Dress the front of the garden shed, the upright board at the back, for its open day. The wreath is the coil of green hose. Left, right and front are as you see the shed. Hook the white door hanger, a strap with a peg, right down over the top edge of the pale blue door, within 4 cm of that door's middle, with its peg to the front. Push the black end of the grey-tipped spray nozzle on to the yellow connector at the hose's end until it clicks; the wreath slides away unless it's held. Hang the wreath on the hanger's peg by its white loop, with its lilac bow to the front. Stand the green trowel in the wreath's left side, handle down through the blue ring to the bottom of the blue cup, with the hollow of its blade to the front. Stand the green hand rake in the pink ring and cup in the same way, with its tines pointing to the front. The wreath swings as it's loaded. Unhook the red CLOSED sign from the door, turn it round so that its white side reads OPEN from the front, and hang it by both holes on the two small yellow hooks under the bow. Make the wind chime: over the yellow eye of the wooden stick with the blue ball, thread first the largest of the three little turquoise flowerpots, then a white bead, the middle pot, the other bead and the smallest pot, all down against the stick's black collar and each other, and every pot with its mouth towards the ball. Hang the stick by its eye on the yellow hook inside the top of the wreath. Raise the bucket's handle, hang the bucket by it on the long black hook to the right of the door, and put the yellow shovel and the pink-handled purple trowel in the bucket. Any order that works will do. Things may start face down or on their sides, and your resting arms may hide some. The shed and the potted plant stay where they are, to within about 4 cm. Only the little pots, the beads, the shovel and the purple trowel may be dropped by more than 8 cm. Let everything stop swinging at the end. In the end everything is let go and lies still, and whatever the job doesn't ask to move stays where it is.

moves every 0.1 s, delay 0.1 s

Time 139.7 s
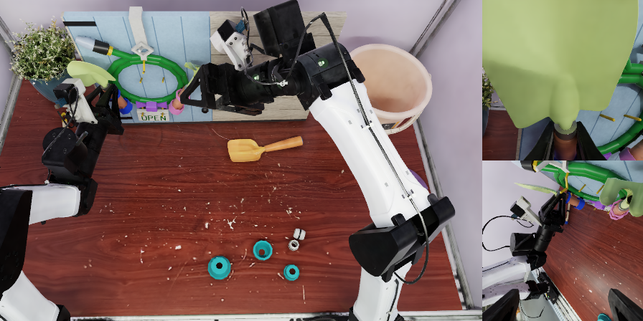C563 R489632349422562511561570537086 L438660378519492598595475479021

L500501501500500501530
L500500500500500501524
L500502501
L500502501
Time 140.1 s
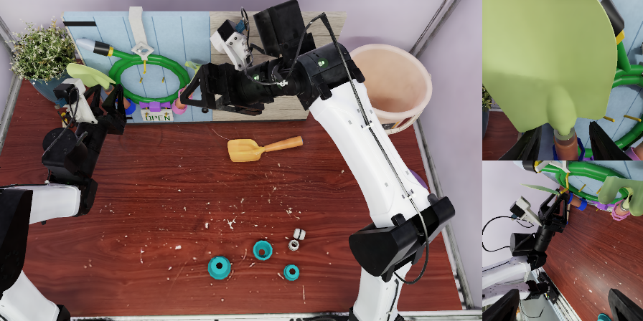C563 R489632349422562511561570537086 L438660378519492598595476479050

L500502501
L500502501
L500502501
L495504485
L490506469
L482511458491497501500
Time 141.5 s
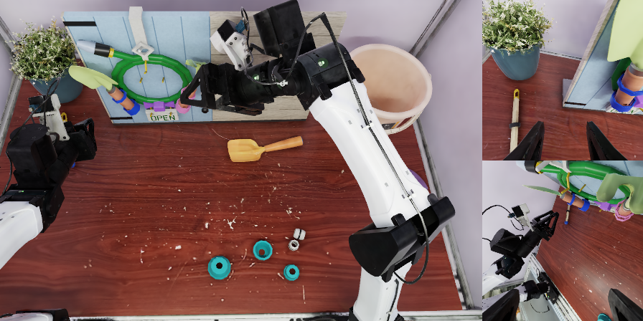C563 R490632349422562511561570537086 L418676362501552585598481511043

L460565475445490504500
L465559474448491504495
L469551472452492504495
L480533472466494503500
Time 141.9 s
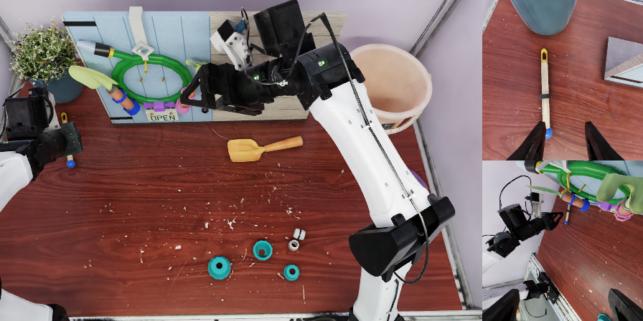C563 R490632349422562511561570537086 L407692362492585551596494526039

L488518473478496502500
L493507476488497501500
L494501485493498501500
L494499491496498501500
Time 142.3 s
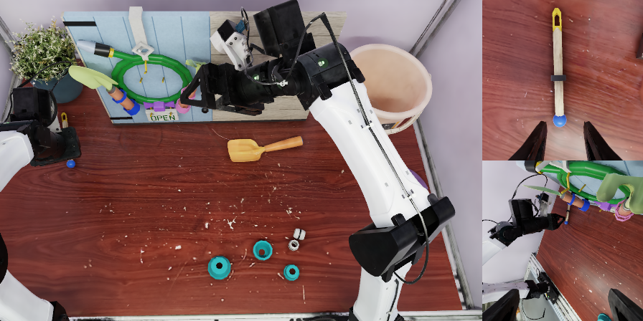C563 R490632349422562511561570537086 L406697357490593537596499528039

L494498493497498500500
L495497496
L496497498
L499497499
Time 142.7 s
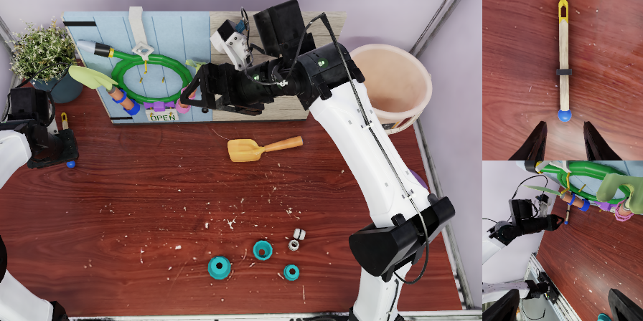C563 R490632349422562511561570537086 L404697355489594534596500530039

hold
hold
L500498501
L500498501
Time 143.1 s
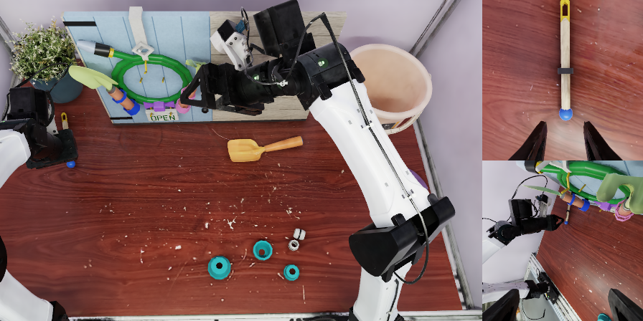C563 R490632349422562511561570537086 L404697355489594533595500530039

L500498501
L500498501
L500498501
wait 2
L500498501
L499507505
L498515508
L498516508
L499523507
L500529506
L500531505497500500500
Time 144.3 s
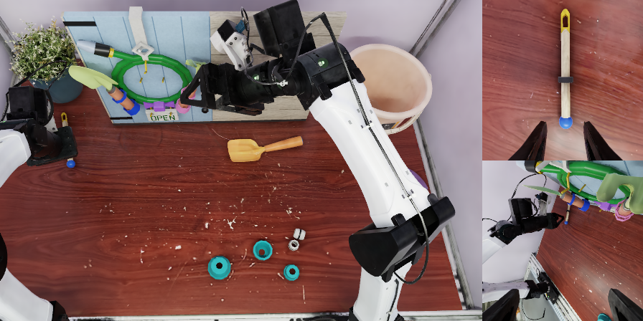C563 R490632349422562511561570537086 L404698358489592537595500530039

L500530503497500500500
L500526502
L500525501497500500500
L500525499496500500500
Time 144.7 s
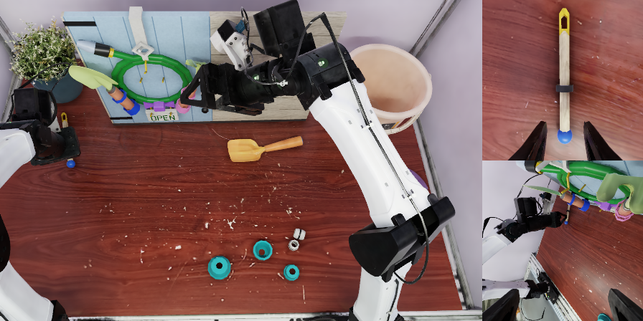C563 R490632349422562511561570537086 L403702360489592537595500530039

L500526498496500500500
L500526498496500500500
L500523498496500500500
L500522496496500500500
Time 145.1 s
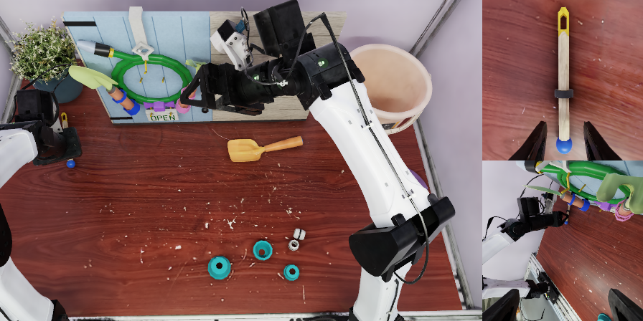C563 R490632349422562511561570537086 L403704361489592537595500530039

L500520496496500500500
L500518496496500500500
L500518495496500500500
L500518494496500500479
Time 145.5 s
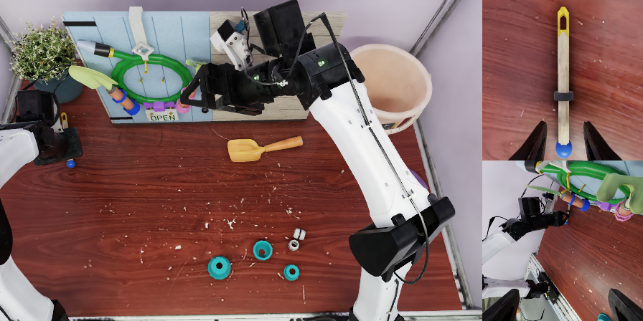C563 R490632349422562511561570537086 L403705362489592537595500530039

L500516494496500500479
L500511495497500500489
L500505497
hold
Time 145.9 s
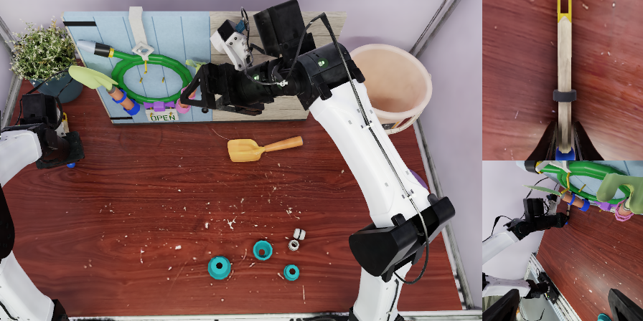C563 R490632349422562511561570537086 L403709360489593534595501530018

hold
L500500500500500500482
L500500500500500500482
L500500500500500500489
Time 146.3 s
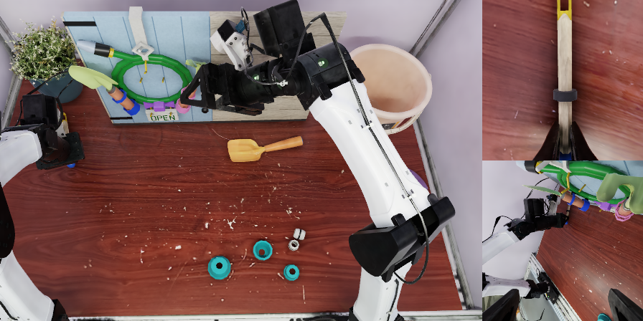C563 R490632349422562511561570537087 L403709360489593534595501530011

L500500500500500500489
L500500500500500500489
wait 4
R513491480505494499500 L500484500
R525483460510489498500 L500468500
R535482438515481497500 L502456495502501499490
R539482427519476498500 L504445492505502499490
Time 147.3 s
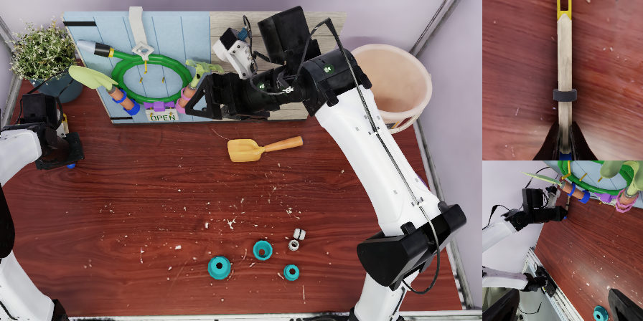C563 R495631339423564508560567544087 L403708359489594531595501530011

R536504428518472498495 L514447476512506496490
R531527432516469497495 L524458461517511493490
R520553443512465497495 L542474447519517488490
R513566451510463497500 L556479451523523484490
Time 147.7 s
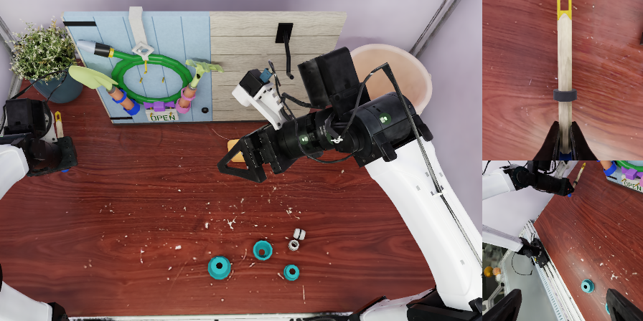C563 R505632318423564499547557567082 L407697348493591540597496526011

R506572461510462499500 L568474467527528479490
R502573466512461501500 L577468479530532476490
R498572472516459505500 L583459492531536475490
R493573476519456508500 L584453497530539475490
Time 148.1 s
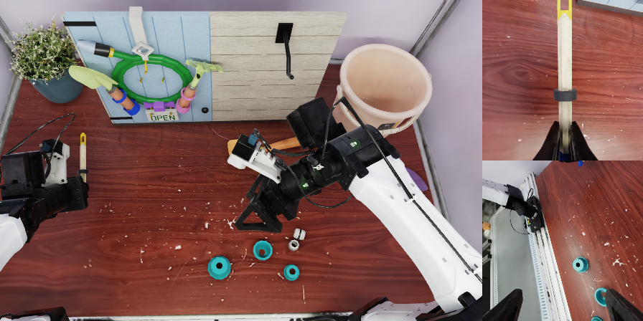C563 R510659303432569475520550584081 L427694332524579557596473497011

R490573483522455509500 L581445503531540476490
R489573487523454510500 L579439505532541477490
R489565491526455512500 L575435507533541479490
R491561494528455512500 L573432508535541480490
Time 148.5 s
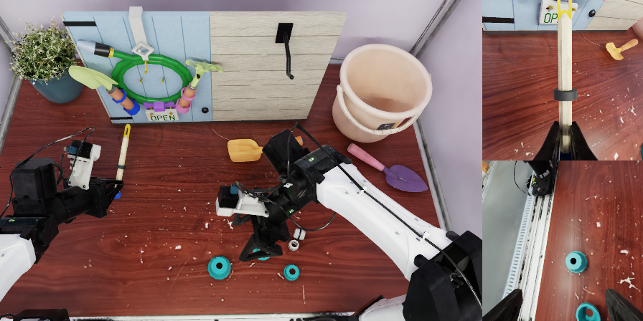C563 R507681297441570460477534591081 L448683333559555559581460457011

R493555497529457511500 L568433510537540482490
R494552499529458510500 L565429513540539484490
R497537499521470507500 L561428515545538485490
R500525499512482503500 L559430514548537486490
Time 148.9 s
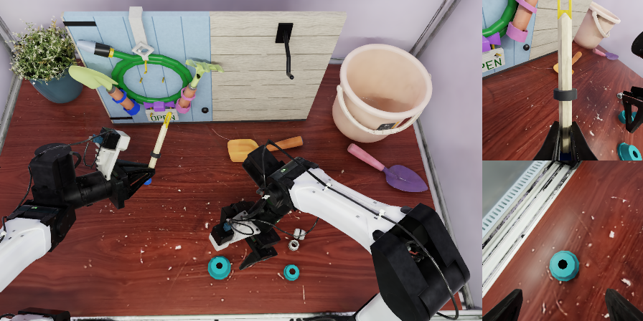C563 R504694296448575458441504581081 L467672338584531545554466423011

R503514499505491500500 L554441510549534487490
R504511497501495498500 L551449505550531488490
R505511495498497497500 L535457499540523491490
R505511494497498496500 L520463494529515493490
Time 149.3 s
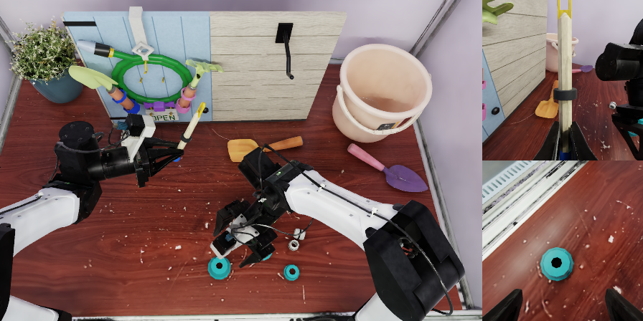C563 R504695297448576460436496577081 L480665343595511529530489405011

R505510494497498496500 L509468492520509495490
R504507495497499497500 L506475493514507497490
R503503496 L506481494510506498490
R502501496 L506483495508505498490
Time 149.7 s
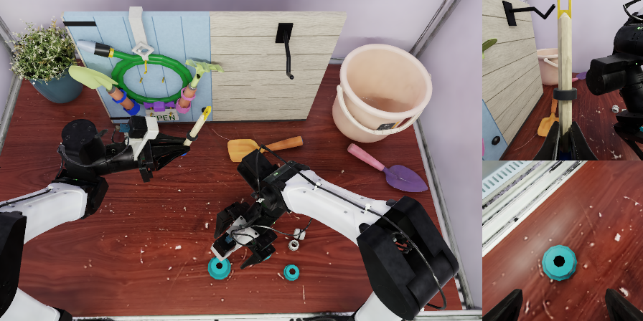C563 R504698297450576459434498576081 L482660343597503524524503403011

R502500497 L505486496506504499490
R501500498 L503491496504502499490
L502495497
L500497498
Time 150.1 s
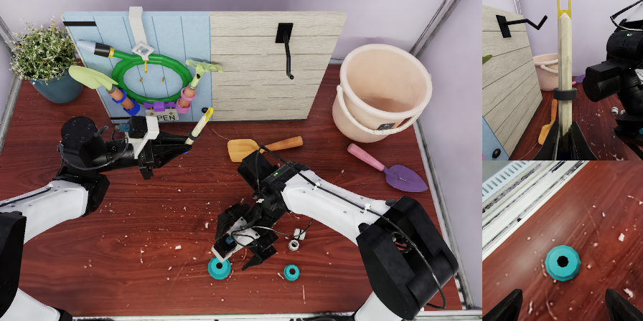C563 R505698296451576458434500575081 L484656342598501520520509402011

L500498499
hold
hold
hold
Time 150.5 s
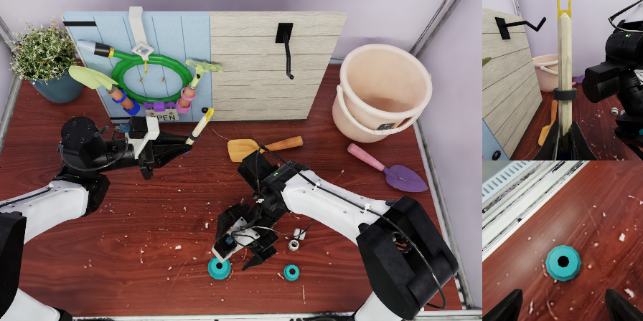C563 R505698296451576458434500575081 L484656342598501520520509402011

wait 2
L499502500
L500502500
R495507496 L500502500
R490514492
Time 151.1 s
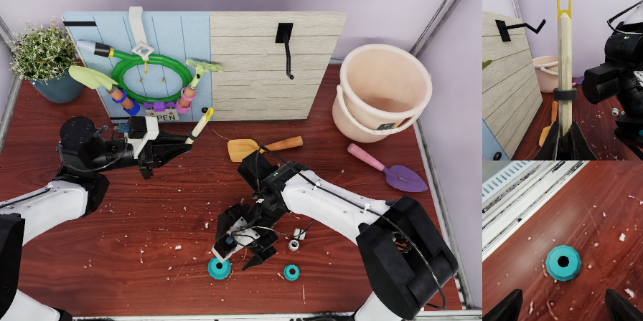C563 R505698296451576457434500575080 L484655342598500520520510402011

R490513493
R489513495
R488511499502502502500
R488512499502502502500
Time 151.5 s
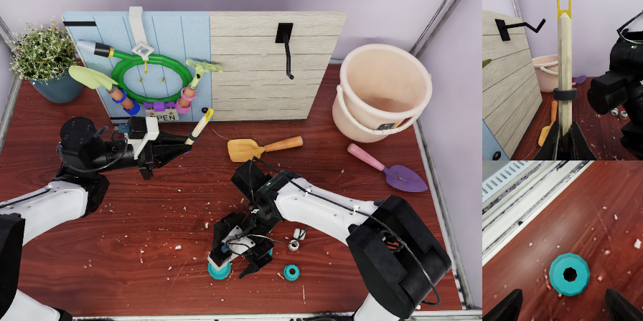C563 R503703292453576456434502575080 L484656342598500520520509402011

R489511499
R490509501
R491507501502502502500
R491506501
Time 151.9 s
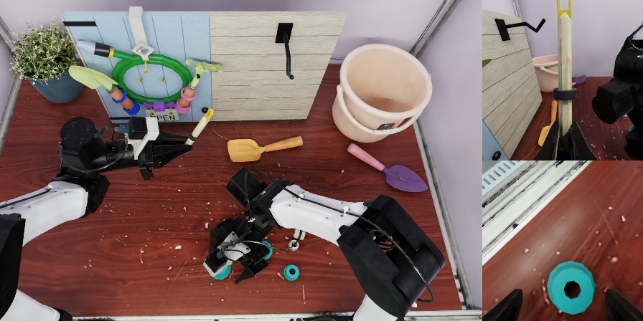C563 R501706290453576456434502575080 L484656342598501520520509402011

R492506500
R492506501
R493505501
R495503502
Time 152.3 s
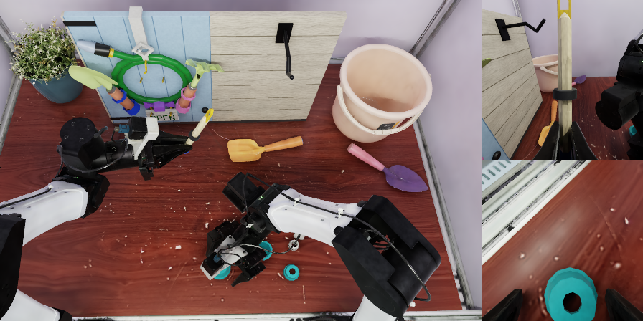C563 R499708289452576456434502575080 L484656342598501520520509402011

R496501503
R497500504
R497500503
R497500503501501501477
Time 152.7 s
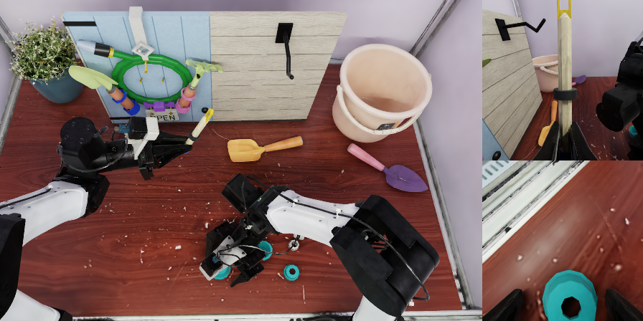C563 R499708289452576457434502575080 L484656342598501520520509402011

R498500503501500501477
R499500502500500501488
hold
hold
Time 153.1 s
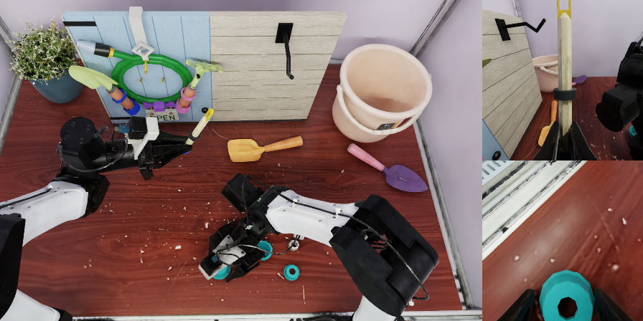C563 R499709289452576457435501576058 L484656342598501520520509402011

hold
R499499501500500500460
R499499501500500500460
R499499501500500500460
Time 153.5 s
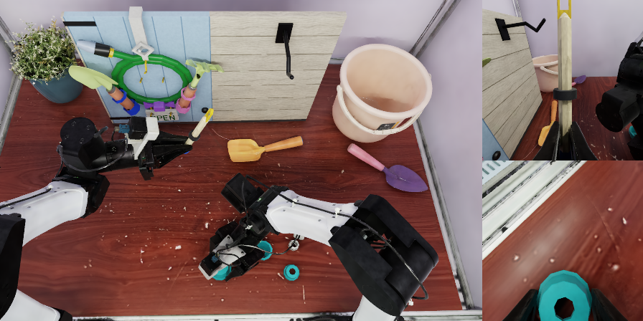C563 R499709289452576457435501576052 L484656342598501520520509402011

R499499501500500500460
R499499501500500500460
hold
hold
hold
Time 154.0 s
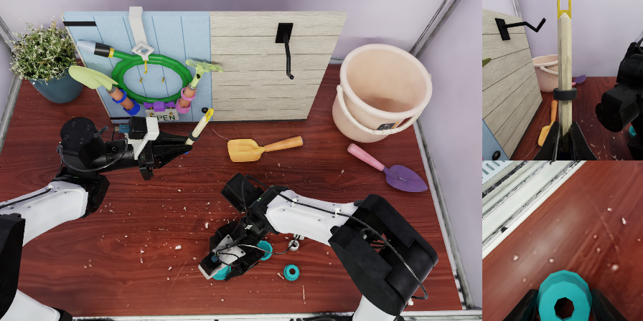C563 R498709290451576457435501576052 L484656342598501520520509402011

hold
hold
R500483500
R500468500
R501451504500502501490
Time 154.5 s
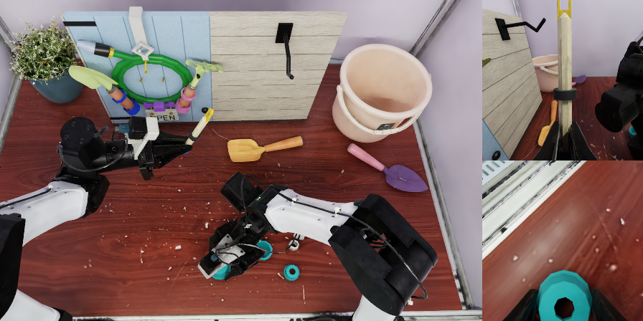C563 R498707290452576456435502576052 L484656342598501520520509402011

R503439507500505502490
R508429512497510502490
R513426517493515501490
R516422520490518502490
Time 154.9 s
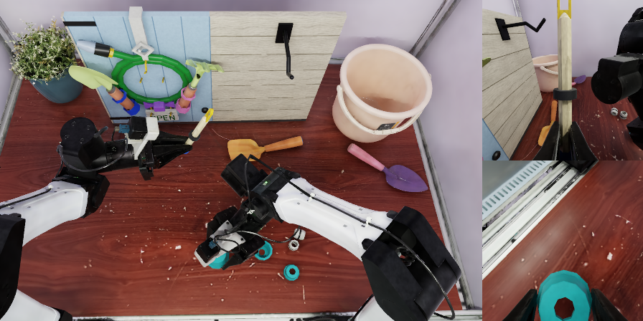C563 R498687296447575461440499580052 L484656342598501520520509402011

R516420518489518502490
R516418515489518503490
R515417514489518504490
R515417513490518505490
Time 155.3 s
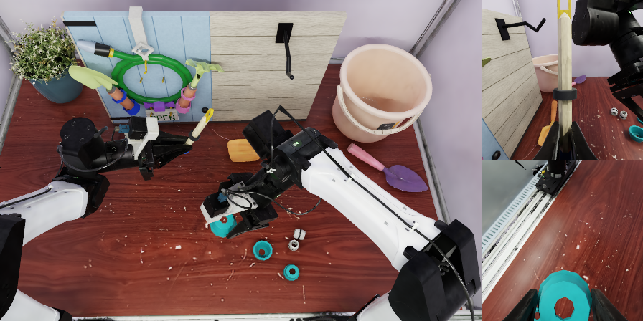C563 R501663307437571468457502590052 L484656342598501520520509402011

R514417512491518506490
R513418512492517507490
R512420514492517507490
R509425520492518508490
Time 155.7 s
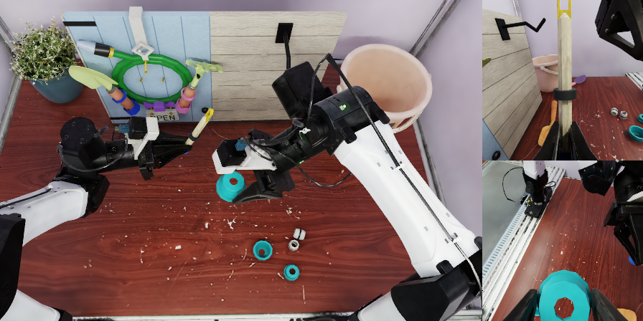C563 R503639314428566479472499596052 L484656342598501520520509402011

R506432525492519508490
R499447534492521509490
R492456542494523510490
R483479545493523510490
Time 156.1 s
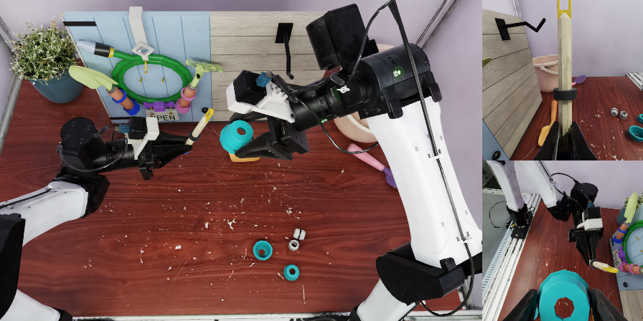C563 R504615326418557496494498600052 L484656342598501520520509402011

R475493550495524510490
R475510543496522509490
R479514534499521509490
R487496519506515509490
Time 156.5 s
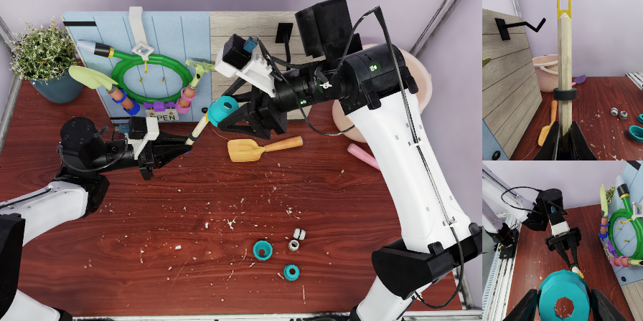C563 R498624338417555505515514598052 L484657342598501521521507402011

R492480512510510508490 L500497501
R494477509510506506490 L500494501503501499490
R497481507509504504490 L500494501503501500490
R499484504508503503490 L500495501
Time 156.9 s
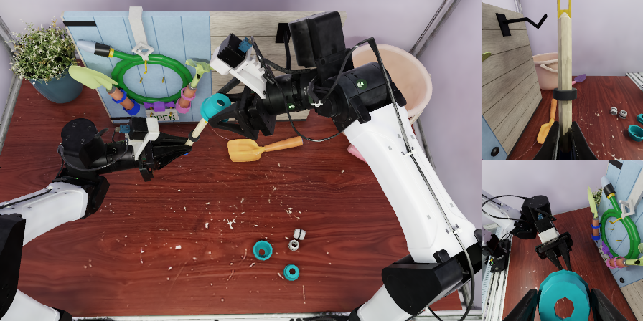C563 R496623340415551512521512597052 L484657342598501521521507402011

R500486502507503502490 L500496501
R500487501507502502490
R500489500505501502490
R500493500503500501490
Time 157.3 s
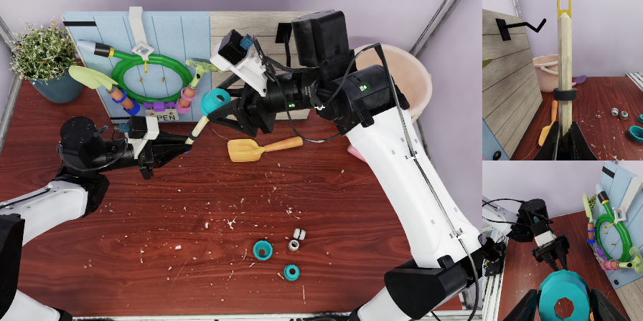C563 R496620341414549516522508597052 L484656342598501520520509402011

hold
R499502501
R499502501
R499502501
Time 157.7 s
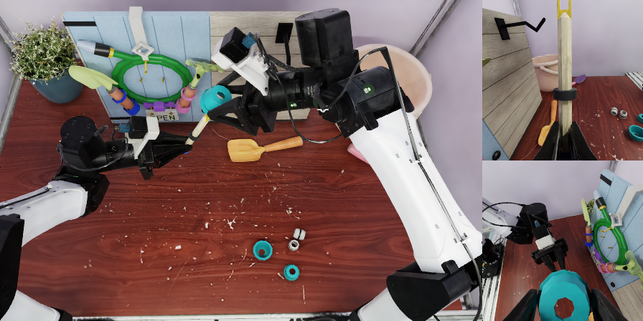C563 R496619341414548517523506597052 L484656342598501520520509402011

R500502501
R500502501
R500502501
R500502501
R500502501
R500503501
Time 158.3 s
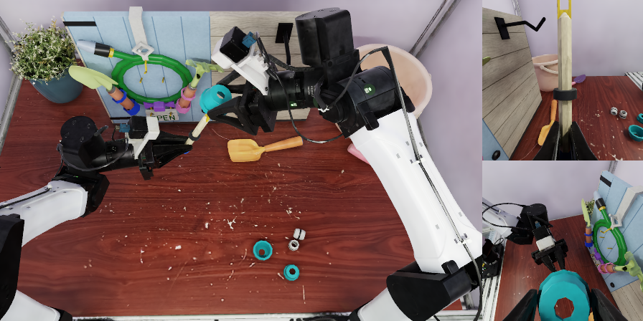C563 R496618341414548517523506597052 L484656342598501520520509402011

R500504501
R500503500
hold
hold
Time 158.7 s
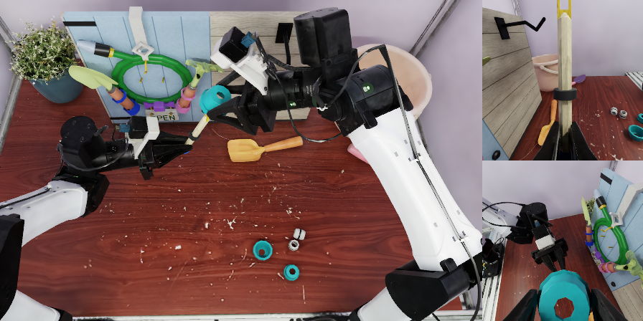C563 R496619341414548517523507597052 L484656342598501520520509402011

hold
R498507500
R495514501
R494519502
R493517501500500501490
R494507501502500502490
